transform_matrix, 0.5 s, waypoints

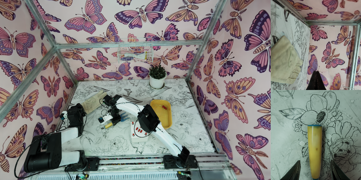R 274 142 33, -19 27 -94, 85 53 -1, 53. L 360 383 152, 91 35 -23, 21 8 97, 0. Camera -134 -38 874, 65 0 -76, -2 -100 -2
right matrix: -0.496 0.848 -0.186 0.274 0.803 0.530 0.274 0.142 0.330 -0.013 -0.944 0.033; gripper: 0.053
left matrix: -0.363 0.210 0.908 0.360 0.932 0.083 0.353 0.383 -0.001 0.974 -0.226 0.152; gripper: 0.000

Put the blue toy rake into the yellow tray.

right matrix: -0.496 0.848 -0.185 0.273 0.802 0.530 0.276 0.143 0.333 -0.011 -0.943 0.018; gripper: 0.046
left matrix: -0.363 0.209 0.908 0.360 0.932 0.083 0.353 0.383 -0.002 0.974 -0.225 0.153
